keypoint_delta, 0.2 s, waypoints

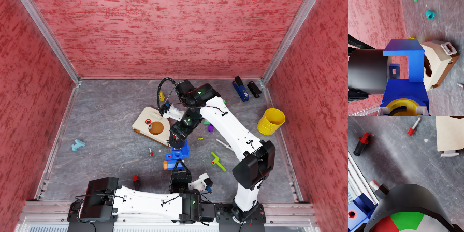R 15 702 341, -36 92 -14, 53 33 78, 68. L 13 733 230, -5 31 95, -14 94 -31, 36. Camera 924, -1 85 52, 100 1 0

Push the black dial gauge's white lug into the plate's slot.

R500503496520513532477486467 L500500500505466511495534489
